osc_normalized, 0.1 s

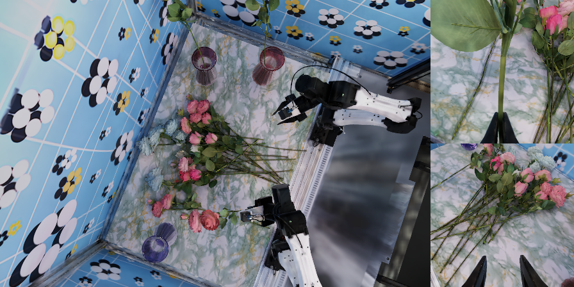R 242 -192 234, 49 58 -65, 77 -64 1, 36. L 207 169 175, 54 25 -80, 45 -89 2, 4. Camera 405 40 1210, 2 -6 -100, -93 -36 0

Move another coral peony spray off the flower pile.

[0.000, 0.000, 0.000, 0.000, 0.000, 0.000, 0.23, 0.000, 0.051, -0.003, -0.012, 0.004, 0.032, 1.00]
